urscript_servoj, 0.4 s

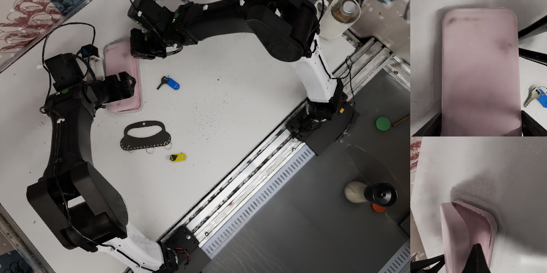R joints 25 128 88 -8 -14 65, 494 -27 34, 47 49 -73, -38 -63 -68, 0. L joints -19 125 91 -31 25 8, 448 71 45, 21 -51 -84, -57 -76 32, 90. Camera 86 73 770, 11 -11 -99, -69 -73 0
servoj([0.4367, 2.2390, 1.5314, -0.1367, -0.2406, 1.1259]) # right
rq_move(255) # right
servoj([-0.3280, 2.1769, 1.5841, -0.5483, 0.4315, 0.1315]) # left
rq_move(7) # left

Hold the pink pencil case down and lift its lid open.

servoj([0.4527, 2.3258, 1.5832, -0.0976, -0.2326, 1.1373]) # right
servoj([-0.3251, 2.1772, 1.5843, -0.5474, 0.4271, 0.1336]) # left
rq_move(26) # left
